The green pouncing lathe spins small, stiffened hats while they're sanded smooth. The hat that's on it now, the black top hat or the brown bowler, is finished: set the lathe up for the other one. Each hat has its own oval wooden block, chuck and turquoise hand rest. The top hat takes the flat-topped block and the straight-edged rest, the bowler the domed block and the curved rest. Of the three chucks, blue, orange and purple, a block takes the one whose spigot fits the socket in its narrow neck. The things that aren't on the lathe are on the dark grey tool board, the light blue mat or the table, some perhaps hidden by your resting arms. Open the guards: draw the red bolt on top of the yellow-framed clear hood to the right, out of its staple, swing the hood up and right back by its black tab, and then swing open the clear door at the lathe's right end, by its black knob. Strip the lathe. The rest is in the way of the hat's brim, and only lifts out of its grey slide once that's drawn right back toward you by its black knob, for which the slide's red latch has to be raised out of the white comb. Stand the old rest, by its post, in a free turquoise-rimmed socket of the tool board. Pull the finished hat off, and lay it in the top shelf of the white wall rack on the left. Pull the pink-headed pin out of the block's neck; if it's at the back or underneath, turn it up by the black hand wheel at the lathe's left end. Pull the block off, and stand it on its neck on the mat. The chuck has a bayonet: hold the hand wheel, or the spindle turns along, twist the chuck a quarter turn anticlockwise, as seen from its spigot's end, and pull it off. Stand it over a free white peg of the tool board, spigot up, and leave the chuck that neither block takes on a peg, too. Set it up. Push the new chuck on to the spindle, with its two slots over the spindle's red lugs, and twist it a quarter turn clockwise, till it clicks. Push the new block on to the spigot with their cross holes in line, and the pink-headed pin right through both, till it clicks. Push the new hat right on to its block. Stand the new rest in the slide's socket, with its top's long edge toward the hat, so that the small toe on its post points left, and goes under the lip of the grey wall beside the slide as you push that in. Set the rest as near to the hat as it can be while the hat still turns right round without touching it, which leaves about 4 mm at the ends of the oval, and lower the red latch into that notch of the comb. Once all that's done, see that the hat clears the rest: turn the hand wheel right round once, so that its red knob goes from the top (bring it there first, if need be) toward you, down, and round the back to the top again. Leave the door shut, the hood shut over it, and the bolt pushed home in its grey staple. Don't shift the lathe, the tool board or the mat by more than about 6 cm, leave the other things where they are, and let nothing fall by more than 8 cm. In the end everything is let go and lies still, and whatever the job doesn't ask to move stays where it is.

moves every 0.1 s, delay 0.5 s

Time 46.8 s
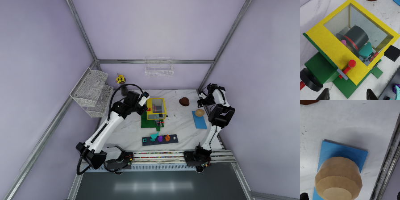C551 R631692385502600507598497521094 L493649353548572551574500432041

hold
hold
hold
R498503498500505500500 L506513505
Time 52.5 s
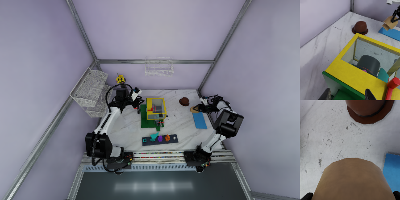C551 R612695379444571542582555516082 L487653377582535545550495414037

R494486509517495513490 L499487513507510488500
R496487508514496511490 L498493509504507492500
R496489507513496510490 L497493506503506493500
R497491506512497510490 L498491504504506494500
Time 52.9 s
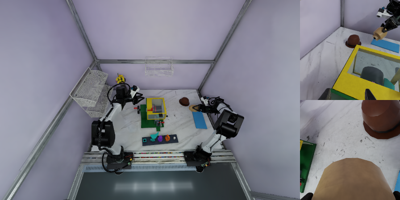C551 R610692381435557550575561527082 L489652384591520537538495408037

R497492506512497510490 L497493506504506494500
R498492505511497510490 L496497508502505494500
R498491506511497510490 L496498508502504494500
R499491506511497510490 L496496507502504495500
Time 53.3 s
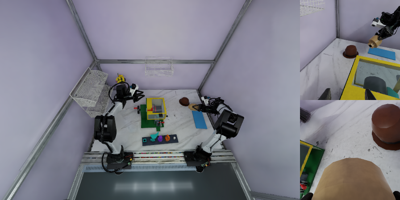C551 R608690383430548553570563534082 L489650388594510531532495405037

R499492505510497509490 L496496505502504496500
R500492504508498508490 L496496502502503498500
R500492503507498507490 L495498500
R500492502506498507490 L495500500
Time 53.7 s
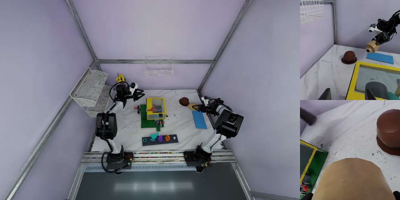C551 R607690383428542555567564539082 L490649391596503527528496404037

R500493502505499507490 L495501500
R500494502504499506490 L495502501
R499494501504499504490 L496503501
R499496501502499503490 L498503501
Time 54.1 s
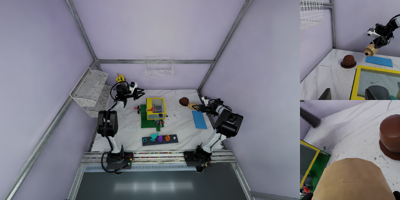C551 R607689384426538556565564542082 L490648392597500525525498403037

R499498500 L500503500
hold
hold
hold
